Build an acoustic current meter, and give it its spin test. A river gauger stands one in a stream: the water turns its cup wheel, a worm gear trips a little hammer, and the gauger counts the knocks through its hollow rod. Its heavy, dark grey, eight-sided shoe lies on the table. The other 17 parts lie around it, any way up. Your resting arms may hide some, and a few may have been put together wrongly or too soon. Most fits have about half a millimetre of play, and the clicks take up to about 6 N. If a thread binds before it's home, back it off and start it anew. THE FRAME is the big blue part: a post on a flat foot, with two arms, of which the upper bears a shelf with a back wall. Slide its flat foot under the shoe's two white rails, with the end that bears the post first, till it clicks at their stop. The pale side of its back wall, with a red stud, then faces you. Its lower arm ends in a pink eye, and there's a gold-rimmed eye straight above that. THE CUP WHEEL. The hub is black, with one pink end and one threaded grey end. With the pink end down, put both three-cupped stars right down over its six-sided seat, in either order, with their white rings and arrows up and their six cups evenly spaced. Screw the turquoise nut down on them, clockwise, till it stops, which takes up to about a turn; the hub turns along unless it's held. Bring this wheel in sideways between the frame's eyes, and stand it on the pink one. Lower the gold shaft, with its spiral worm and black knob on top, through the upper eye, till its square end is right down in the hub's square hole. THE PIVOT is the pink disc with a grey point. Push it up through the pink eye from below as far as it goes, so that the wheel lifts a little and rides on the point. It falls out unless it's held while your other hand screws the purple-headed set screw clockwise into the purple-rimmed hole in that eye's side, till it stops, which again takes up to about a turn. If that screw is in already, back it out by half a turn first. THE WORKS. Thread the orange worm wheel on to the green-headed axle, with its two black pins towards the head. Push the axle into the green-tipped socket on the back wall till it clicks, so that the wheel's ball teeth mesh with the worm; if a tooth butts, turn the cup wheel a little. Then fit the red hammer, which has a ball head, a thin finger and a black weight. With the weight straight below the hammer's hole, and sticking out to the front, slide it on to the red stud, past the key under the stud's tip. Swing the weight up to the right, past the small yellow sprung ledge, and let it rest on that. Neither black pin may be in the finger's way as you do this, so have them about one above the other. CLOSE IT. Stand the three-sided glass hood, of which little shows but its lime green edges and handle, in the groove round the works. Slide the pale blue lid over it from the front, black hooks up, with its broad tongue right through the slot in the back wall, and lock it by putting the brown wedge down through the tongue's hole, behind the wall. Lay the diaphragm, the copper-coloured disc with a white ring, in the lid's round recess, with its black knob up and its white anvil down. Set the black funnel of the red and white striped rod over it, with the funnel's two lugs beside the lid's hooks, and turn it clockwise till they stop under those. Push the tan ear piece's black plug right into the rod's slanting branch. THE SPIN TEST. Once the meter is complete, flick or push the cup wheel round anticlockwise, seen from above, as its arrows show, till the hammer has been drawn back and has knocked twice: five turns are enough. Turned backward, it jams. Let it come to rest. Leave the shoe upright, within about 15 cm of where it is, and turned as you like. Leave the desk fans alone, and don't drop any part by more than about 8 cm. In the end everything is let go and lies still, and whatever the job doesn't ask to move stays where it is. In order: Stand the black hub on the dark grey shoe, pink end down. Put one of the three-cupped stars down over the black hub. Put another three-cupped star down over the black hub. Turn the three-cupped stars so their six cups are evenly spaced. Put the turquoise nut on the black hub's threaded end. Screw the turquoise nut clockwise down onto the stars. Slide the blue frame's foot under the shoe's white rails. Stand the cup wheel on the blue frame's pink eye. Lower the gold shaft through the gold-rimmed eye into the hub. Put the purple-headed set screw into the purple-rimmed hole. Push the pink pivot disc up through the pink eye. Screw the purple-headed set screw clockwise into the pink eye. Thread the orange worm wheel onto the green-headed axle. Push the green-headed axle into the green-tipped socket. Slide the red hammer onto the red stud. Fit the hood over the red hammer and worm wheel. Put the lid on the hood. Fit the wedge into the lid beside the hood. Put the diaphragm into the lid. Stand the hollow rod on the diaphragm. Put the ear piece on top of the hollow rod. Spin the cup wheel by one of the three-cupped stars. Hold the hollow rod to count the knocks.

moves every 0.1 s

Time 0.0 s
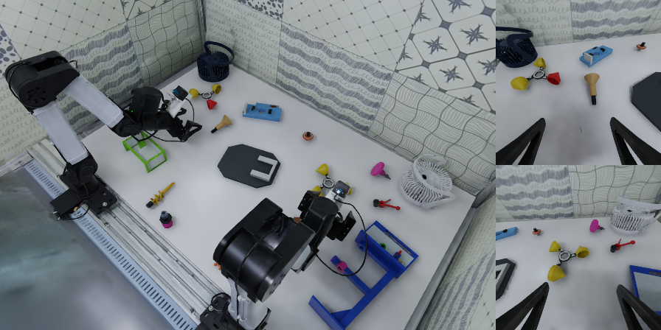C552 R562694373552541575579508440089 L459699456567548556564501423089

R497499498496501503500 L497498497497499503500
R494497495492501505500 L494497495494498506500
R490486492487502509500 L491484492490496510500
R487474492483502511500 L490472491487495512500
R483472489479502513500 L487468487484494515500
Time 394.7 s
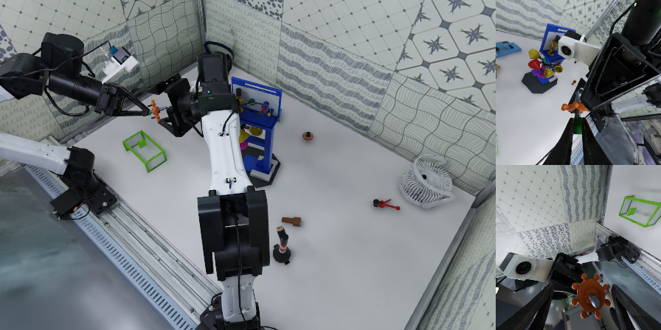C552 R450630399415536538525592470075 L448635394591540492520439423011

L501496505501497498490
R500502499 L501494507501496497490
R500502499 L501494507501496497490
R500502499 L501494507501496497490
R500502499 L501494505501497497490
R500502499 L501494505501497497490
R500502499 L501494504501498497490
R500502499 L501495503
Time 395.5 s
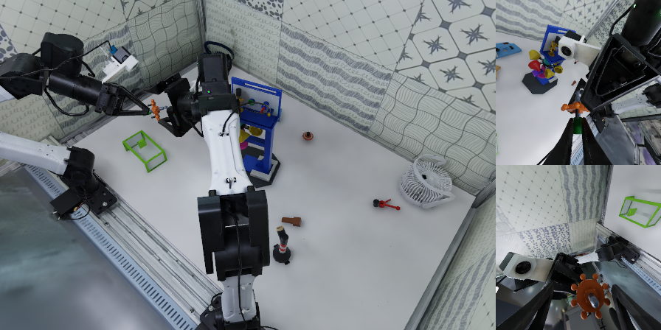C552 R450630399415536538525592471076 L448635395592539494520439423011

R500502499 L501497502
R500502499
hold
hold
hold
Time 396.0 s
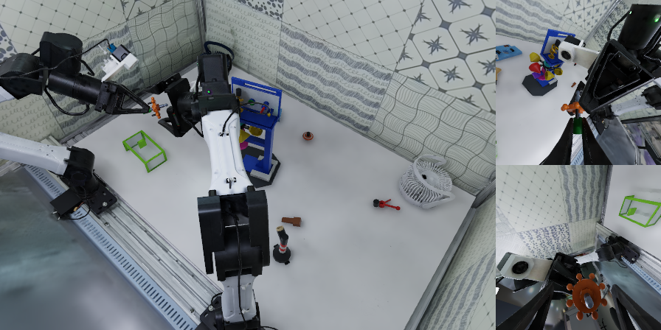C552 R450630399415536538525592470076 L448634395593538494520439423011

R502500497
R505499495499499500500
R509496492
R513494491
R516491490
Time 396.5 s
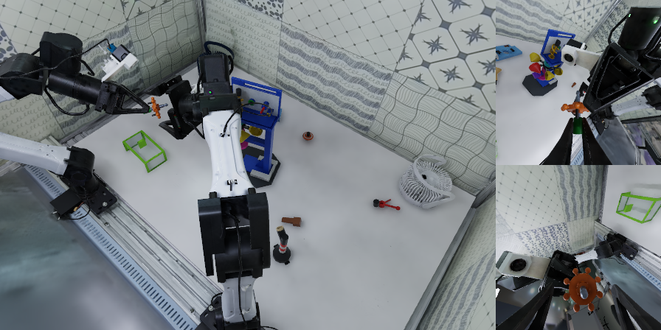C552 R452631397415537537525591467076 L448634395593538494520439423011

R517490491
R514491492502498500500
R511491493502497500500
R509491493503497500500
R510491495503498500500
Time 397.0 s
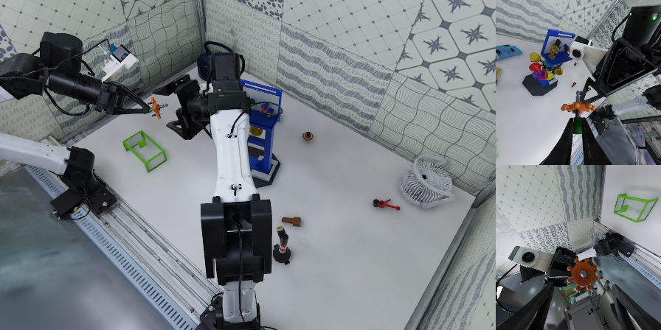C552 R456629395415538536526591466076 L448634395592538494520439423011

R510492496503499500500
R510491497503499500500
R508491498504499500500
R505492498504499501500
R503493498504498501500
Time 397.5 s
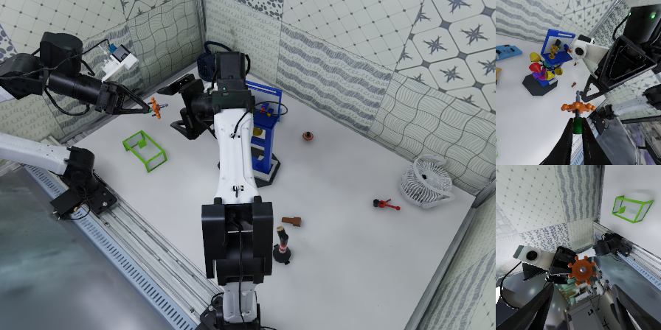C552 R458628394415538537526591466076 L448634395592538494520439423011

R503494498503498501500
R503495499503499501500
R503496500503499500500
R502496500
R501497500
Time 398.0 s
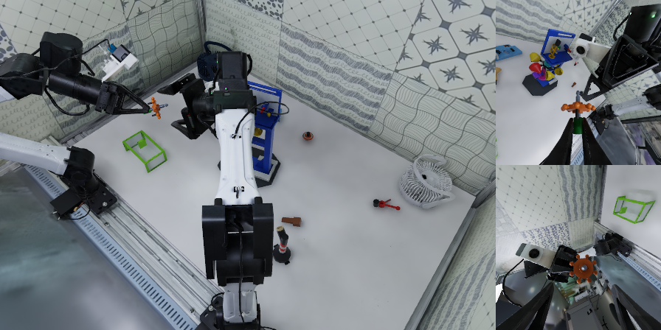C552 R459627394415537537526591468076 L448634395592538494520439423011

R500497500
R500498500
hold
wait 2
R508497501503504499500 L507500503499495500490
R516496501506507499500 L515500507498489499490
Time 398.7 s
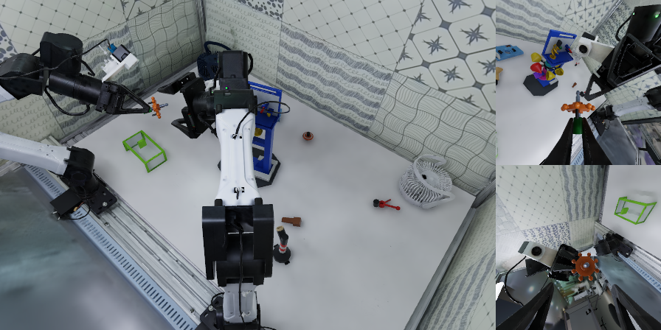C552 R460626394415536538526592471076 L448634396593538496522439424011

R529493497510512498500 L528503508498484500490
R537496494511516497500 L539506510498479500490
R530500498508514497500 L534505512498480500490
R531510502509514497500 L534504515499478499490
R533522506509514497500 L533500517499477498490
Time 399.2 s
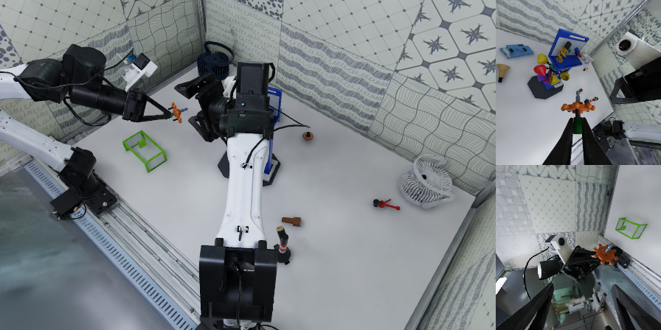C552 R472621389422530555524595482076 L460639397590542512538440429011

R533530507507514497500 L531498513500480497490
R533529508508514497500 L531499510500481498490
R533527509511514496500 L529495510500481497490
R535530509511514496500 L530492510500480496490
R536531509511515496500 L531491510500480496490
